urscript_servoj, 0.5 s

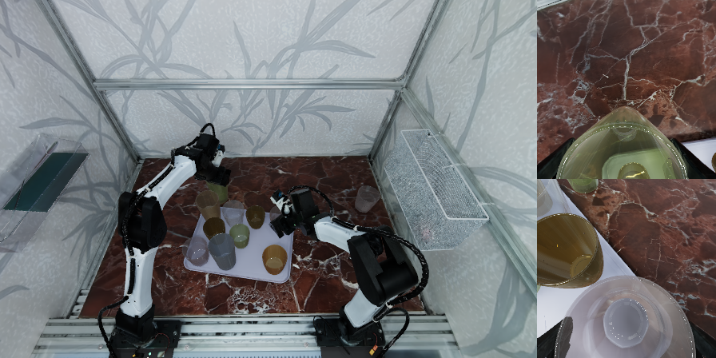R joints 23 94 48 -2 -13 -14, 362 -112 74, 51 46 -73, 67 -74 0, 94. L joints -18 129 119 -55 0 -1, 512 136 122, 39 -13 -91, -31 -95 0, 82. Camera -118 -60 883, 64 -1 -77, -1 -100 0
servoj([0.4022, 1.6356, 0.8323, -0.0310, -0.2274, -0.2528]) # right
rq_move(2) # right
servoj([-0.3148, 2.2547, 2.0778, -0.9581, -0.0081, -0.0092]) # left
rq_move(34) # left

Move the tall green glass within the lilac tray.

servoj([0.3875, 1.5021, 1.0404, -0.4154, -0.1990, -0.2148]) # right
rq_move(1) # right
servoj([-0.3945, 2.1688, 2.2371, -1.1305, -0.0492, -0.1034]) # left
rq_move(52) # left
